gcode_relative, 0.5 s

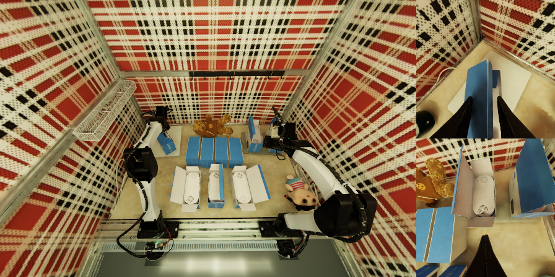R 407 -292 207, 68 4 -74, -10 -99 -14, 0. L 554 384 167, 52 42 -75, 61 -79 -2, 41. Camera -50 53 799, 63 0 -77, -1 -100 -1

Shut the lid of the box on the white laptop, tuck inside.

T2 G91 G1 X0.2 Y-0.3 Z0.3 A0.1 B-0.1 C0.0 S40.2
